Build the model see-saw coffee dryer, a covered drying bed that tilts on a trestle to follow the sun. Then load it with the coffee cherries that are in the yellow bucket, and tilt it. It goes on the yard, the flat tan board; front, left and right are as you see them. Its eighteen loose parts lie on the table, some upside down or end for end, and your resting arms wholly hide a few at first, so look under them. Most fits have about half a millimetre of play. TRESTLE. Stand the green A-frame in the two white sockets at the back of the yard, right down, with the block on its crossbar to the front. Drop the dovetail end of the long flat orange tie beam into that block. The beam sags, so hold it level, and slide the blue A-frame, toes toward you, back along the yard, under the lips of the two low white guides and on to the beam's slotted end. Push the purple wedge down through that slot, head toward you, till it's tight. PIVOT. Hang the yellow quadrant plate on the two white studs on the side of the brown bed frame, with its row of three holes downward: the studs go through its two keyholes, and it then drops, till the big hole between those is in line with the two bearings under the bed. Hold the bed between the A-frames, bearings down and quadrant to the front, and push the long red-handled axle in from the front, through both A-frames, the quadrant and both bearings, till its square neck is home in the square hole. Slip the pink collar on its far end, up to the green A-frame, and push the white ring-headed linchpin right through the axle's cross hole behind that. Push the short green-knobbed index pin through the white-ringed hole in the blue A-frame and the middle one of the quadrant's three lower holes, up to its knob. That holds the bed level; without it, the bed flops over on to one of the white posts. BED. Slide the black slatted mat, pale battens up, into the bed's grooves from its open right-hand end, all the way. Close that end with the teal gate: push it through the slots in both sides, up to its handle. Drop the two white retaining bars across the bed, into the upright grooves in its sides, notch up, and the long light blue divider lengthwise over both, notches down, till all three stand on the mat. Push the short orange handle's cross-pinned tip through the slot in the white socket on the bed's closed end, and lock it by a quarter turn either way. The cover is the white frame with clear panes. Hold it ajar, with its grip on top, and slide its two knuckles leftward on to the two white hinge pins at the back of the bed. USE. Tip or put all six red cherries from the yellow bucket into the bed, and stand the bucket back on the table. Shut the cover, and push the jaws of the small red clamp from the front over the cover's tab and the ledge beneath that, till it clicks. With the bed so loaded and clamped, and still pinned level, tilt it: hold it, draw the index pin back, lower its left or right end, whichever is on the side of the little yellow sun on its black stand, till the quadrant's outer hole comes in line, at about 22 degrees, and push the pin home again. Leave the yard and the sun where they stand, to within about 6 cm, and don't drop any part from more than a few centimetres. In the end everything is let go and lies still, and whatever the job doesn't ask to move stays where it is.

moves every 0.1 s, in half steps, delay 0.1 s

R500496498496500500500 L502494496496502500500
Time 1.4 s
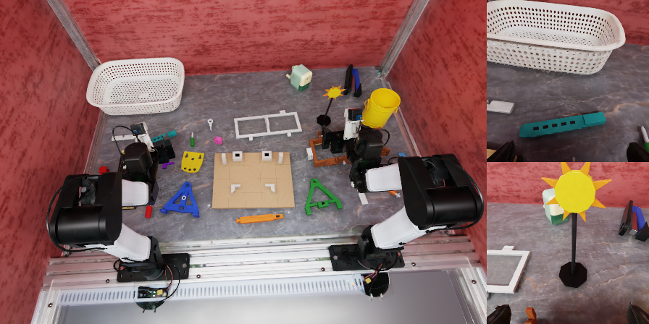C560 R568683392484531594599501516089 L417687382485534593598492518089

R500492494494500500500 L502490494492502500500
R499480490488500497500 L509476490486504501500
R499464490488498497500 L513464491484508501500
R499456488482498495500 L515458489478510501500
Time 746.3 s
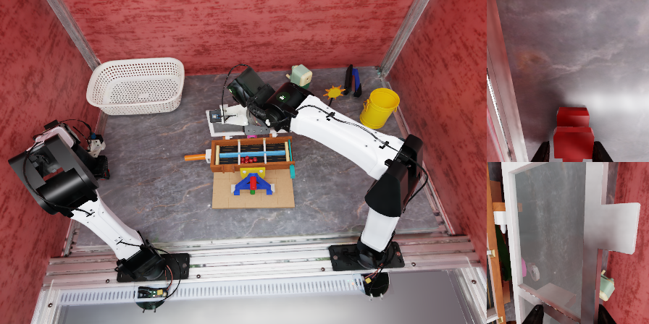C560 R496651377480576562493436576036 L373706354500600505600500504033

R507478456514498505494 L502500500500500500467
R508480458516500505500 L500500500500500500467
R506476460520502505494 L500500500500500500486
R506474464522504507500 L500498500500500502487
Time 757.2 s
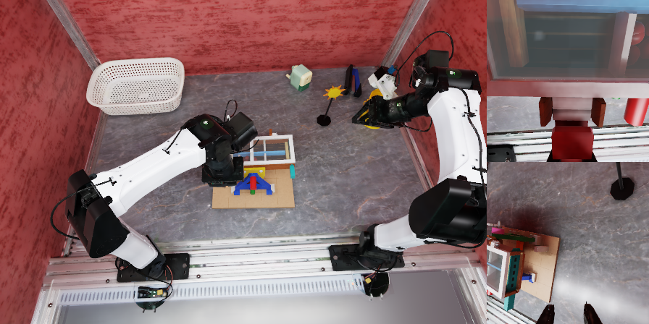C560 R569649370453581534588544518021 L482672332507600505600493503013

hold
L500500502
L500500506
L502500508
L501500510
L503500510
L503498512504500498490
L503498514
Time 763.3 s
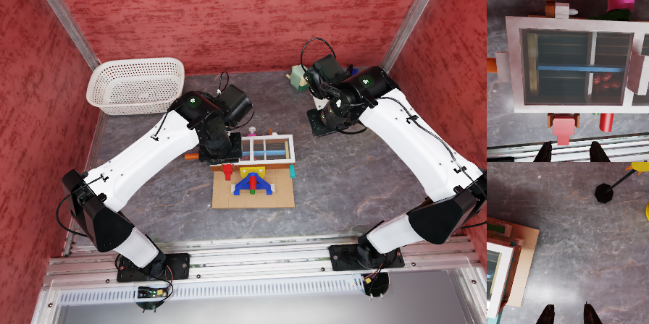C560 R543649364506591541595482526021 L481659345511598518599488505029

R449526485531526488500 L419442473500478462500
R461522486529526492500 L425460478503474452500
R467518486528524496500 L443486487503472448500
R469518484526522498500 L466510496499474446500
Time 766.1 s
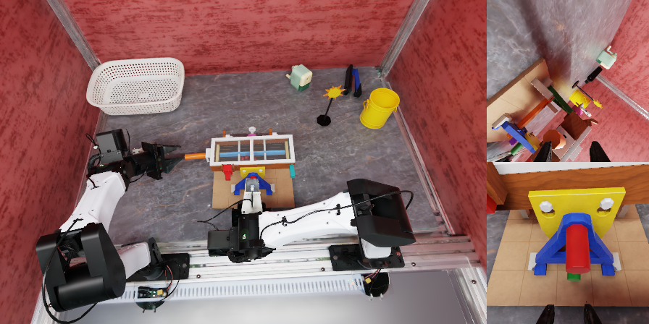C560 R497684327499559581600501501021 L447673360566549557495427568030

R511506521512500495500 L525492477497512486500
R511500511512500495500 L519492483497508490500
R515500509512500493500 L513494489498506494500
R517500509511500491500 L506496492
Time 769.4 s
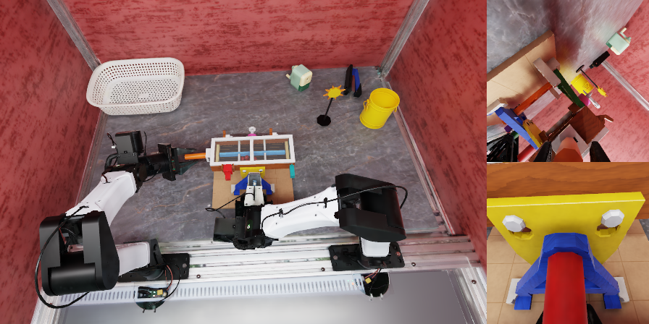C560 R499691337501551586600499500021 L457676359576544548492433574030

R494498502 L498508504
R494500502 L498510504
R494498504 L498508502
R492498502 L498504502
R494498502502500502479 L498500502500498500470
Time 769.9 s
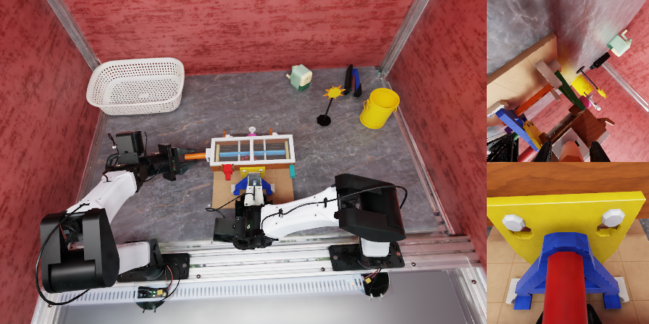C560 R499691337501551586600499500021 L457677359576544548491434574030

R494498502502500502479 L500500502500500500470
R496496502502500502486 L500500500500500500484
R496496502502500502486 L500500500500500500485
R498498502502500502486 L500500500502500500485
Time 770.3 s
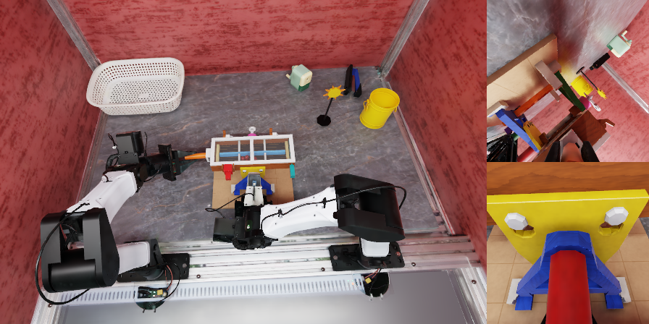C560 R499691337501551586600500500015 L457677359576544548491434575016

hold
hold
hold
hold
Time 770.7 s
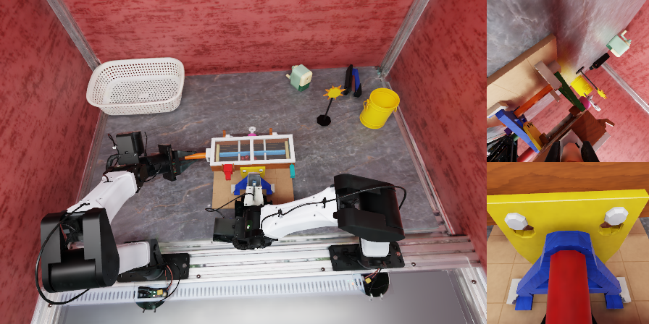C560 R499691337500551586600500500015 L457677360576544549491434574016

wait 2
R500500500500500500490 L500496500500498502490
R500500498 L500496502502498506490
L498490502502498508490
L500486502501498510490
R500502496 L500484502501498510490
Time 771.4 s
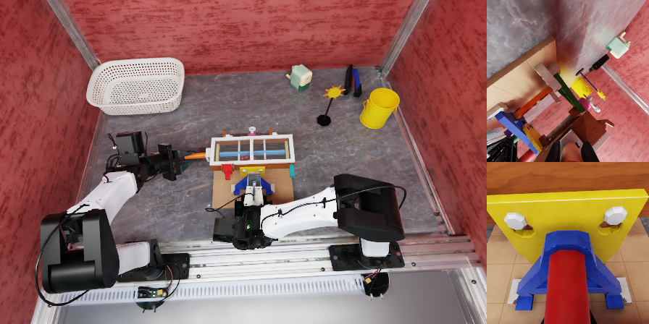C560 R499691337500551586600500500015 L457677360574545549491433574016

R500502494 L500482504501500510490
R500500492498498500490 L500484504502500506490
R503500490 L500484504
R503500484 L500486504
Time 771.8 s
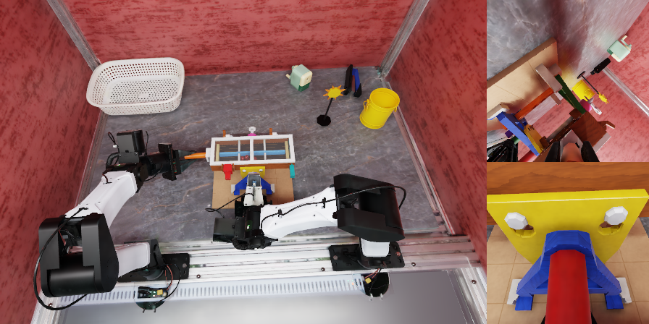C560 R499691337500551586600500500015 L457677360573548550493434575016

R503500480 L500484504
R503500476496498500490 L500484504
R503500476496496500490 L500484506506502502490
R503500478496496500490 L500488506
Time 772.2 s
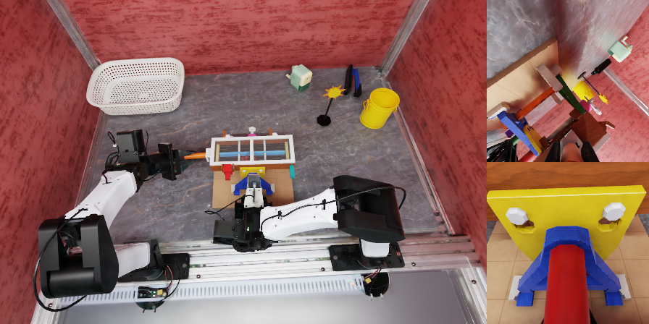C560 R499691336500551586600500500015 L457676360572548549493434575016

R505500480 L500494504
R505500482494498500490 L500496502
R503498484494498502490 L500496502
R503498486494498502490 L500496502
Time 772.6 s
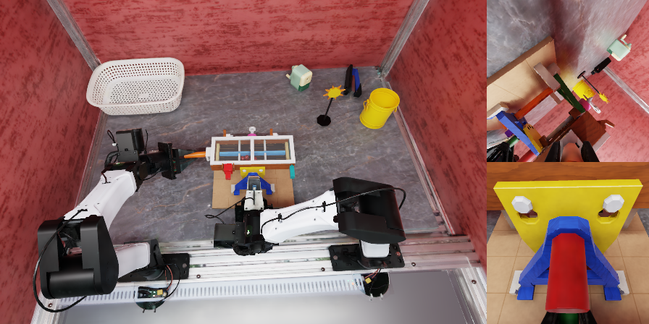C560 R499691335499550586600499501015 L457676360572548550494433574016

R503498486494500502490 L500496502
R503498486494500502490 L500496502
R503498486494498502490 L500496502
R503498490494500502490 L500496502
R502498494494500502490
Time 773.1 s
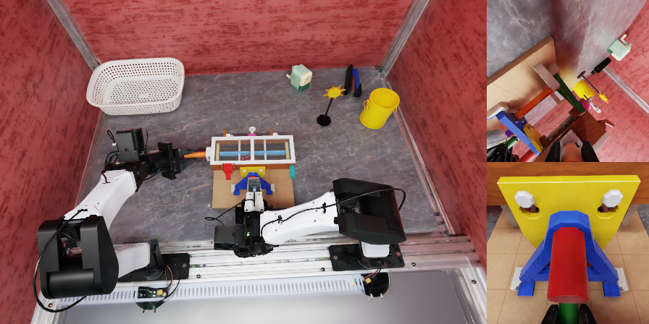C560 R499691334499550586600499502015 L457676360572548550494433574016

R502498496
hold
hold
hold
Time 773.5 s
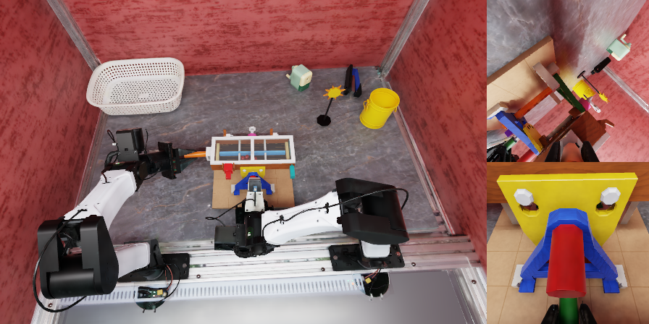C560 R499691333498552585600500502015 L457675360572548550494433574016

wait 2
R500500500 L500498502
L500498504
L500496504500500502490
L502494502500500506490
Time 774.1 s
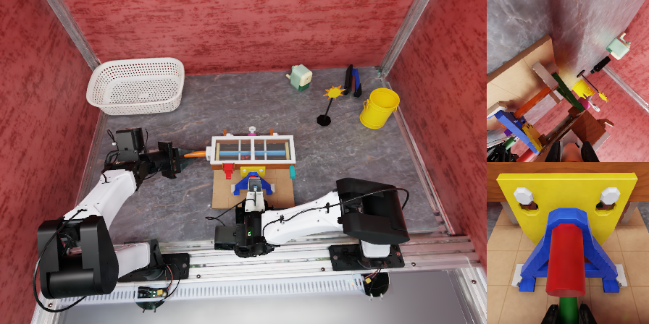C560 R499691333498553585600500502014 L457675360573548550495432573016

L500490502497500510490
L498486502497498512490
L500482500499498516490
L500480500499496518490
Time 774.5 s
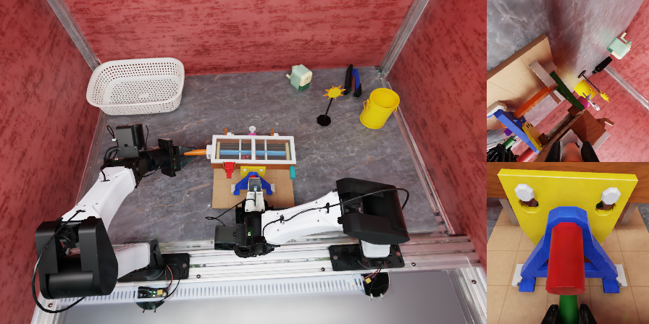C560 R499691333498553585600500502014 L458673360571550549498432573016

L500476500499496520490
L502476498497496520490
L502476498497496522490
L502476498497496522490
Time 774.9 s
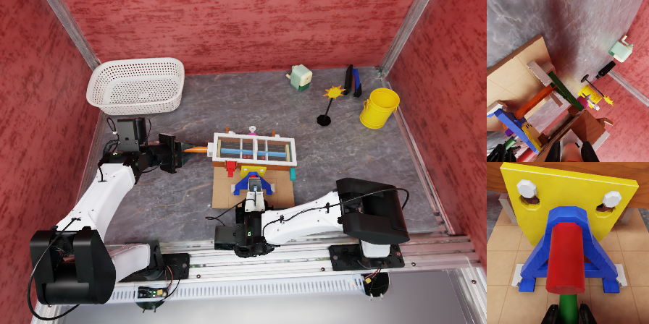C560 R499691333498553585600500502014 L458669361566557549504431573016

L504476498497496522490
L504476498497496522490
L504478498497496520490
L504482498497496518490
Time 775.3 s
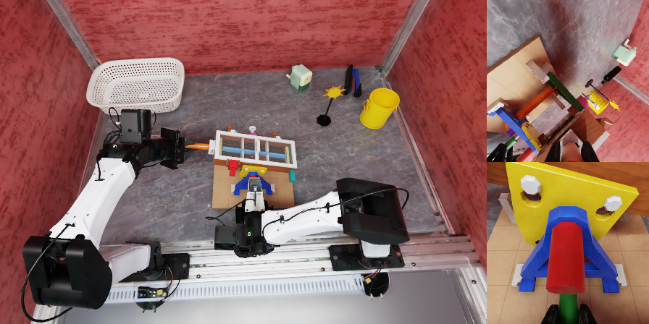C560 R499691333498553585600500502014 L460664360559564549512432573016

L500488500497496514490
L500490500497496512490
L500490500497496512490
L500492502497496510490
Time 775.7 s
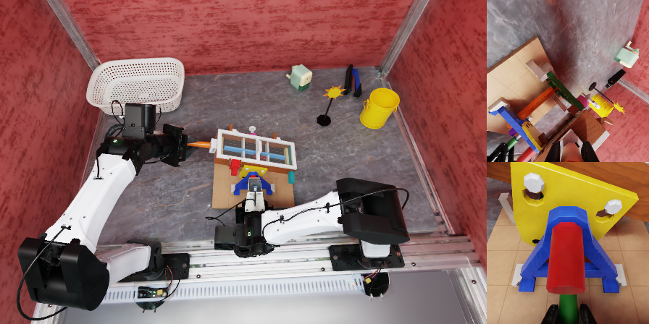C560 R499691333498553585600500502014 L461661360555568549517433573016

L500494502495496510490
L500496502495496510490
L500496504496494508490
L498500504498494506490
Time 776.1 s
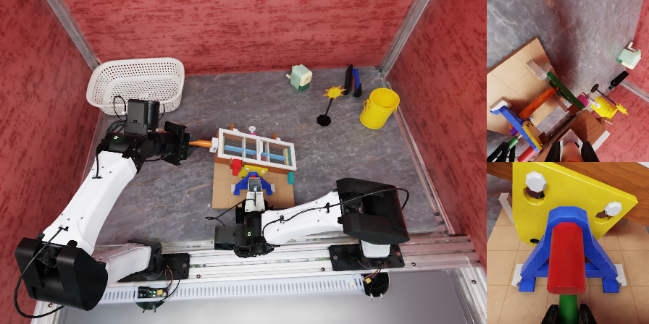C560 R499691333498553585600500502014 L462660360551570549520434573016

L496504504496494504490
L496504504496496502490
L494504504496496502490
L494506504496496502490
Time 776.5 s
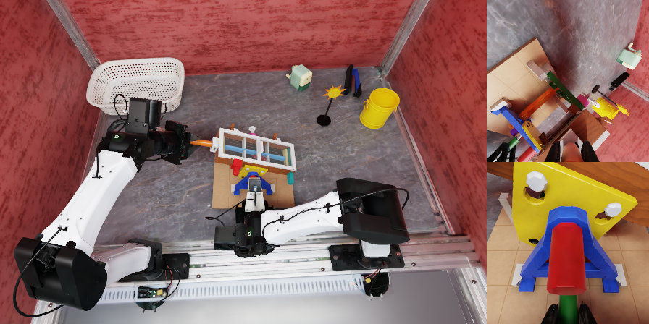C560 R499691333498553585600500502014 L462659360550571549521434572016

L496506504
L498504502
L498504502
L496504502
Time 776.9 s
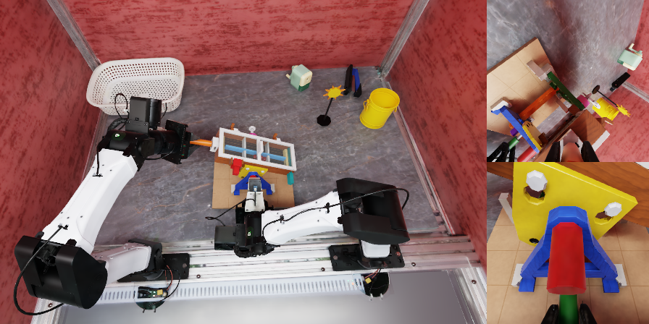C560 R499691333498553585600500502014 L462659360550571549521435573016

L496504502
L498504500
hold
R500500504
R500500506
R499500510
R499500512
R499500516
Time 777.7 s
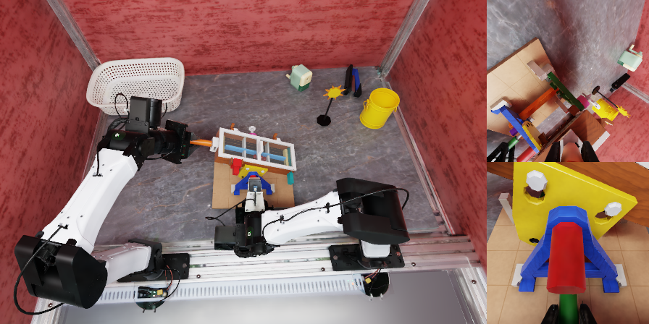C560 R499691333498553585600500502014 L462659360550572549520436574016

R499500518
R499500520
R501500520
R501502520
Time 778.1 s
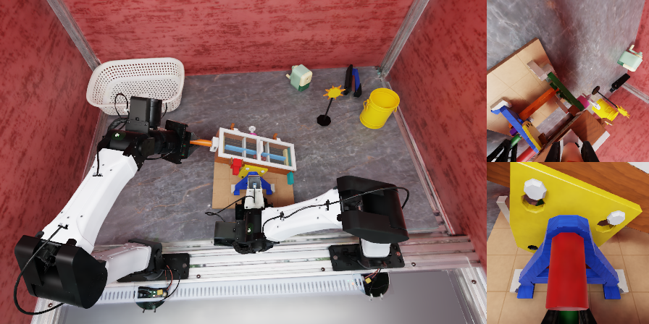C560 R499691335499553585600499502014 L462659360550572549520436574016

R501502520
R501502516
R501502512
R502500508
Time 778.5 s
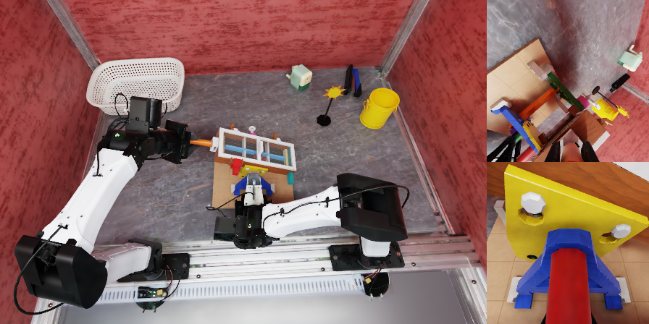C560 R499691337500552585600498502014 L462659360550572549520436574016

R502500506
R502500506
R502500506
R502500506
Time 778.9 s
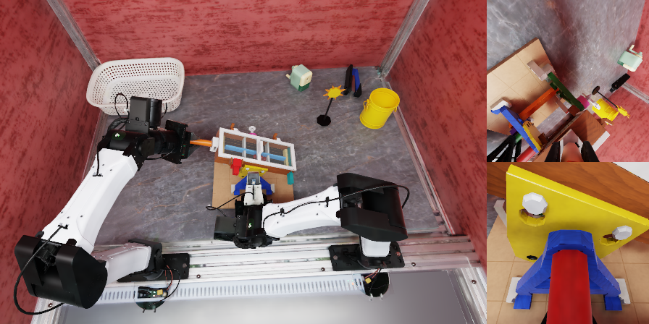C560 R499691337499552585600498502014 L462659360550572549520436574016

R502500506
R502500506
R502500506
R500500500500500500490
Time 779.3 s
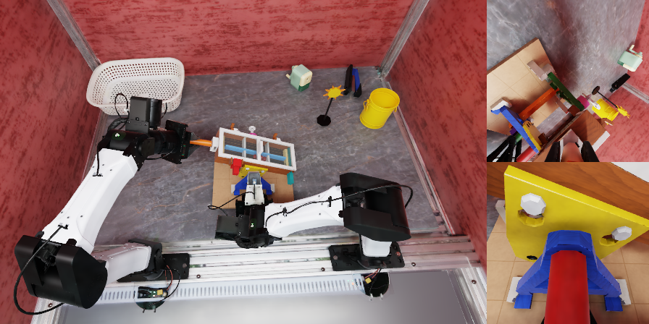C560 R499691337498553585600499503014 L462659360550572549520436574016

hold
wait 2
R500500498500500500524 L500502500500500500523
R500500498500500500524 L500502500500500500523
R500500498500500500520 L500500500500500500519
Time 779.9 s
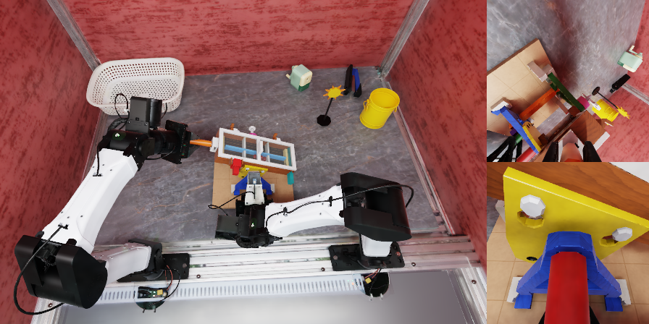C560 R499691338498553585600499503027 L462659360549572549520435574028

R500500492
R499496486 L496494492
R501492482 L491488487
R499488478 L487482483
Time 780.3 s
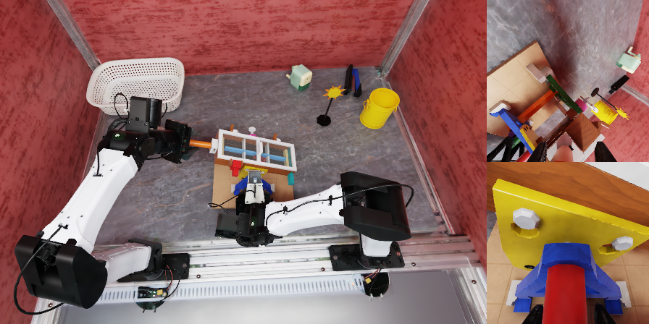C560 R499691338498553585600499502037 L462659361549572550520435573037

R500484474 L483474477
R496480474 L485464475
R495476476 L487456475
R496472474 L490454473504506498500
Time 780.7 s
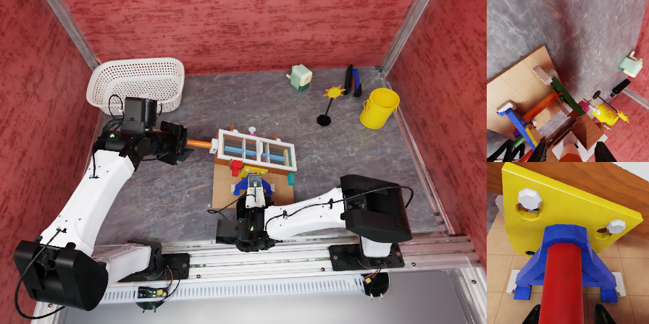C560 R500691335498553584600498503037 L458659359547573550519437575037

R498470472 L490454471502506498500
R502462470500500498500 L488450467506514500500
R506456470498498494500 L488442467510520505500
R519448481491496485500 L488440465515530509500
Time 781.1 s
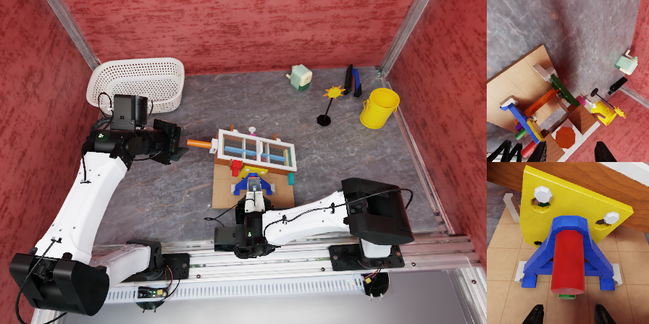C560 R499688331498554584600497504037 L456654357547572551521435573037

R531444492485496477500 L490442461519536513500
R540448500478494471500 L488448459523544519500
R544454505474492466500 L487454457523550523500
R548466509472492464500 L480460461524556527500
